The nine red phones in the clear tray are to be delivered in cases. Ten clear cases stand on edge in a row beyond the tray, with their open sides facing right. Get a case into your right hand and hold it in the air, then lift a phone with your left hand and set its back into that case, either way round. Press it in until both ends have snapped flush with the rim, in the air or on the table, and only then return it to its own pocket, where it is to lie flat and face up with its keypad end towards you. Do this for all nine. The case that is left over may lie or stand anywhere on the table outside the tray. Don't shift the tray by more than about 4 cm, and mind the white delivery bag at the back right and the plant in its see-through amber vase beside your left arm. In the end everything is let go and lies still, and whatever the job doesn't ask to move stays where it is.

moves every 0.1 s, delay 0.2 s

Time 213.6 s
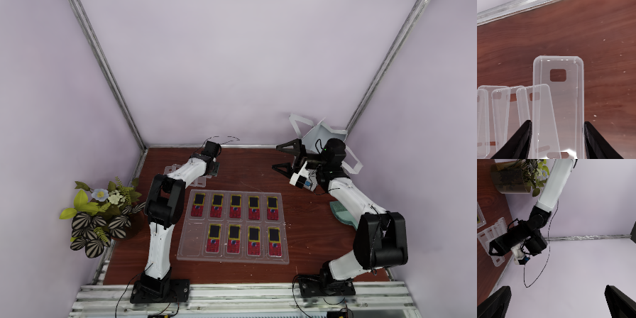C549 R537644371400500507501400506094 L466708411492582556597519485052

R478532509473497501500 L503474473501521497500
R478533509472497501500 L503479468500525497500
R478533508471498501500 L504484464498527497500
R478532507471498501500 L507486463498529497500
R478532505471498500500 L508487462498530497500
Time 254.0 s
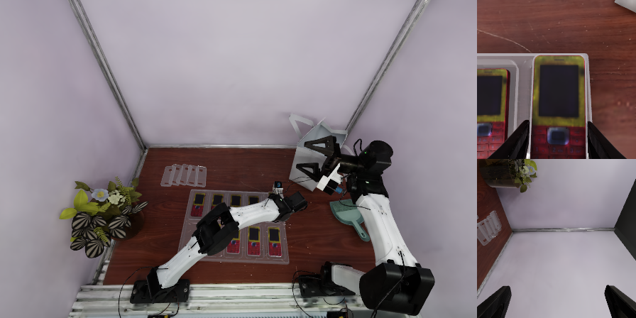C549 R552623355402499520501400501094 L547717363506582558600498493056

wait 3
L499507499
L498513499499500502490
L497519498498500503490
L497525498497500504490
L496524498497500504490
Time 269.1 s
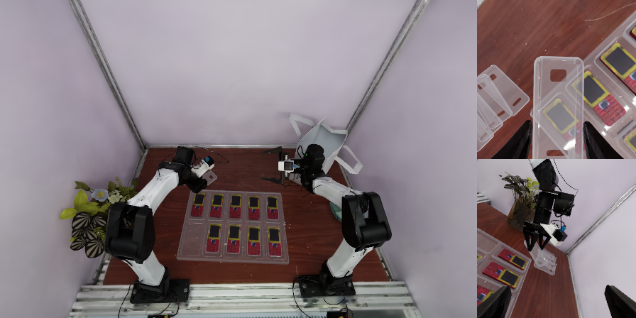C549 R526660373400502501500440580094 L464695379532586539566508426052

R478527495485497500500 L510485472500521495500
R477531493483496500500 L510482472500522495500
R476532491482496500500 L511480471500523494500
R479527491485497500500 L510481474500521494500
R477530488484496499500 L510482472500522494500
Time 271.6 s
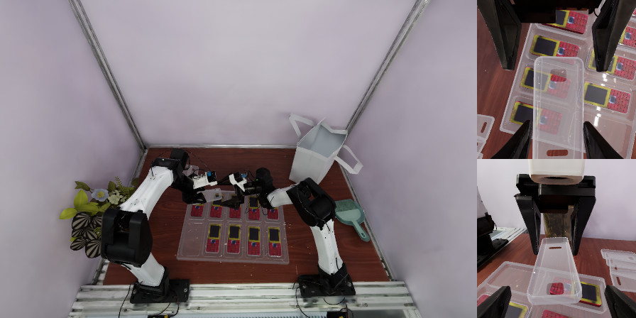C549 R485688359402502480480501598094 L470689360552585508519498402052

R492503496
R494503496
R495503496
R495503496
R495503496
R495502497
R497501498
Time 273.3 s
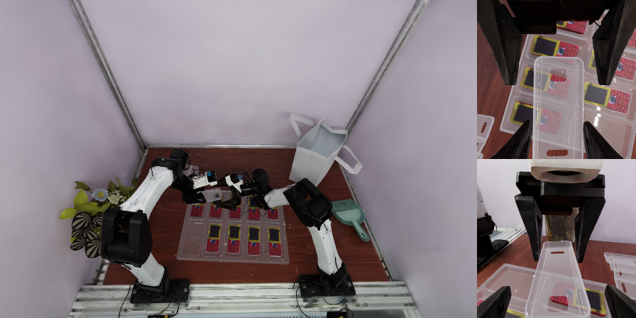C549 R482688357402501478478500598094 L470689360552585508519498402052

R500500500500500500460
R500500501500500500460
R500500500500500500460
R500500500500500500460
R500500500500500500460
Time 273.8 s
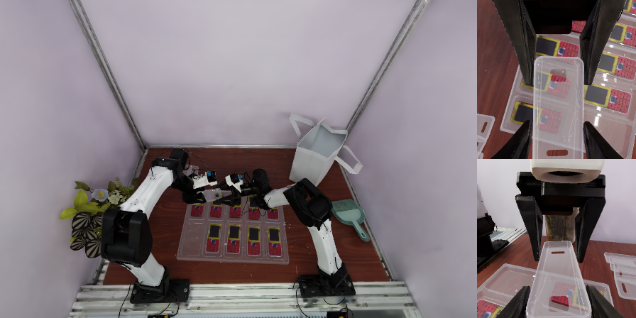C549 R482688357402501478478500598055 L470689360552585509519498402052

L500500500500500500522
L501500500500500500522
L500500500500500500513
hold
hold
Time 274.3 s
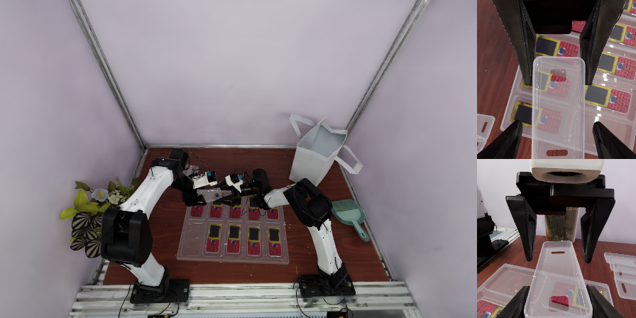C549 R482688357402501478478500598055 L470689360552585509519498402073

hold
R515500504 L500495500
R529500508500501499490 L501491500
R542501509 L500487500
R536499507 L500491498
R537490505502501501490 L500493496
R537484502504502502490 L500495496
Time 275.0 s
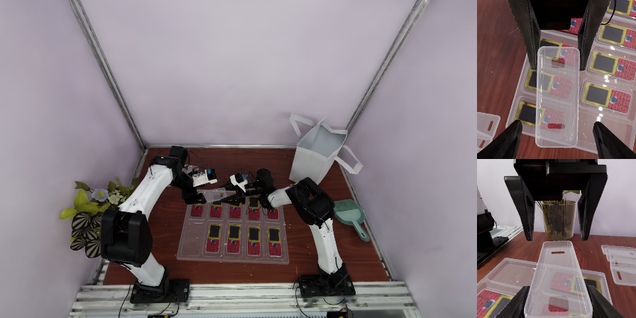C549 R489692361402503480481504598055 L471686361552585510519500402074

R544483501504503501490 L500492496
R534483501504502501490 L500494497
R536481503504503501490 L500498497
R537482502503504501490 L500501496
R544483500502505500490 L500502497
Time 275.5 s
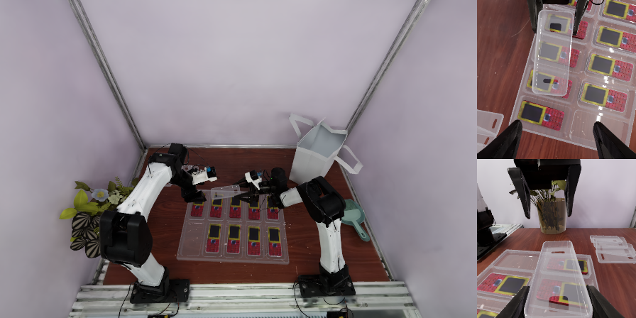C549 R502691365401503487487505599055 L470683361552585510519500402074

R542472504503505501490 L500502498
R537462507504505501490 L500502498
R530457506503503501490 L500502498
R527456503501502500490
R526457503499503500490
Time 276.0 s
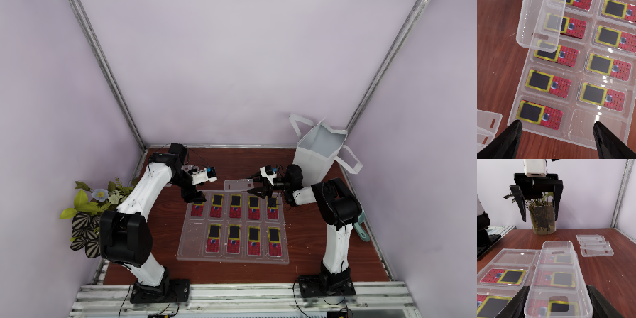C549 R516684369400503496496502600055 L470683361552585509519499402074

R525455503498503500490
R518466500
R518466498498501500490 L509505500499494500488
R520464497497502500490 L518508501499489500488
R524457496498503500490 L525511503499484499493
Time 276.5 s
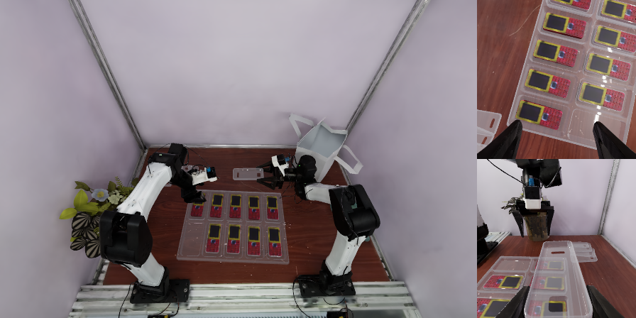C549 R524670372400502501501500600055 L470683361552585509520498402071

R519462496 L520506504501487499500
R518462492499502500490 L519504509502484498500
R519464490497502500490 L521504511503482498500
R524459489497503500490 L525507510502480499500
R519465491 L521504509503485499500
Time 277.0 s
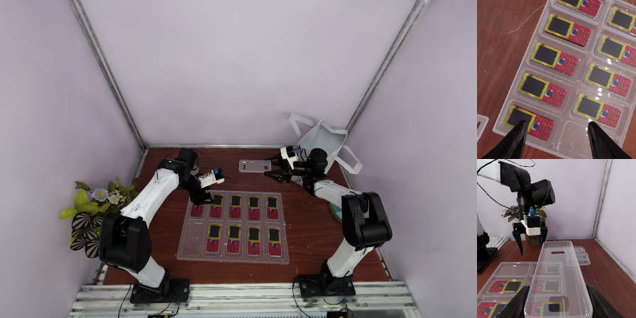C549 R531658373400501505505500600055 L477687359550586513533495406062

R518464487499502500490 L519503512503484498500
R518465484497502500490 L520504512503482498500
R523460482497504500490 L525506511503480498500
R518465484 L521503509503484498500
R516465480499502500490 L520503512504483498500
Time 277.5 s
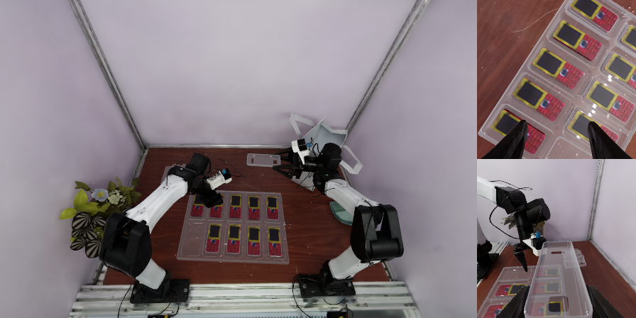C549 R538646371400501510510501600055 L485691360546586520549495413062

R516468478497502500490 L520504513504481498500
R520464475496503500490 L524508512503479498500
R516469479498503500490 L520507510503484498500
R509479484 L524511513502480498500
R503493490497499500490 L530516514501476498500
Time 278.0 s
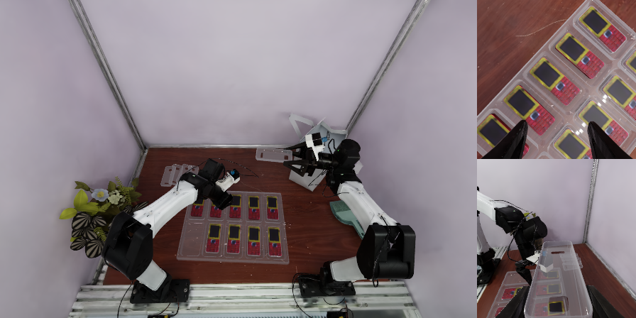C549 R545633365401501515515500599055 L494692360542586529563495422062

R503499494496499500490 L538520513501471498500
R503499494497500500490 L543518513501469497500
R502498495 L543512519504467496500
R501497495 L542507523505465495500
R501497496 L541508521505465495500
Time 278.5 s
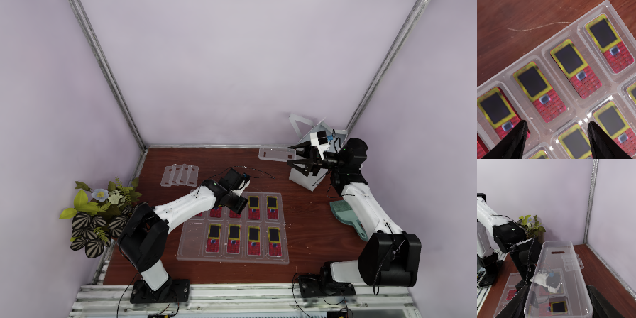C549 R546630363401501515515502599055 L506701359532588535580494440062

R501498498 L540510518504465496500
L525507515504473497500
L518512512503474498500
L511516508502475499500
L511517508502477500500
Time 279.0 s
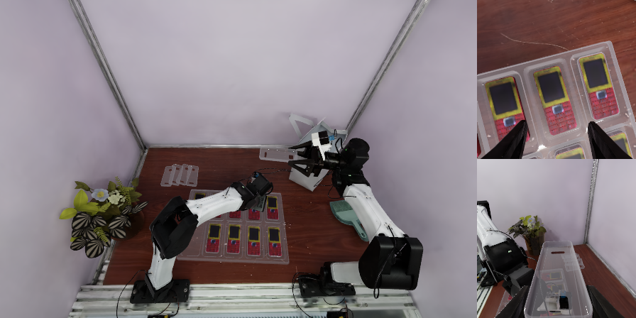C549 R546629362401501515515502599055 L523704363522586546595492469062

L506520505502483502500
L500519503502488503500
L497517504502491503500
L497515504502493503500
L498515504502494503500
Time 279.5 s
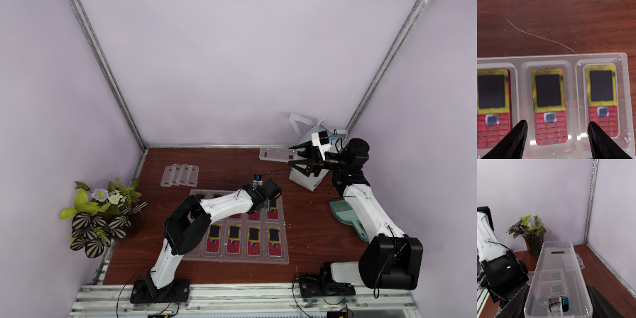C549 R546629362401501515515502599055 L525710364512587549599492489062

L499515503501495503500
L499515503501496503500
L500515502502496503500
L500511503502497503500
L500509503502497502500
